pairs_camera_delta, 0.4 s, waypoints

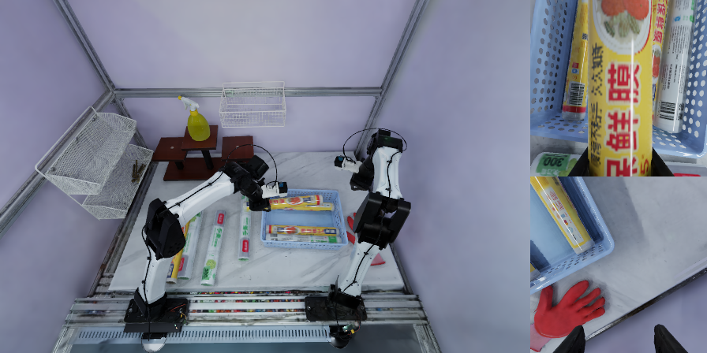R 360 22 868, -4 46 89, 48 -77 42, 54. L 9 111 847, 45 52 73, 9 78 -62, 38. Camera 884, -1 -63 -78

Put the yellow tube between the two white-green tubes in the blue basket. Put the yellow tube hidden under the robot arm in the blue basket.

R: position x=-4 y=-1 z=+0 rotation rx=+0.0 ry=-0.9 rz=+1.1 grip=+1 | L: position x=+59 y=+6 z=+22 rotation rx=+7.3 ry=+1.9 rz=+5.7 grip=-38
